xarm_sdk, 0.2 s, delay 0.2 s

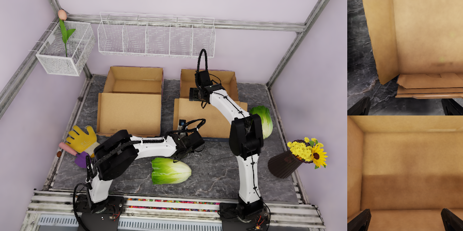R 544 -127 111, 59 -1 -80, -1 -100 1, 91. L 300 -22 48, 61 2 -79, -2 -100 -4, 92. Camera -118 4 908, 55 1 -83, 5 -100 2
right.set_servo_cartesian([544.5, -126.9, 111.2, 179.6, -36.4, -0.2])
right.set_gripper_position(849)
left.set_servo_cartesian([299.6, -21.9, 47.6, -177.1, -37.8, -2.9])
left.set_gripper_position(850)

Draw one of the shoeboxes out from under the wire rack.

right.set_servo_cartesian([541.9, -126.9, 108.0, 179.7, -35.3, 0.1])
left.set_servo_cartesian([319.7, -29.1, 44.9, -180.0, -39.7, 0.1])
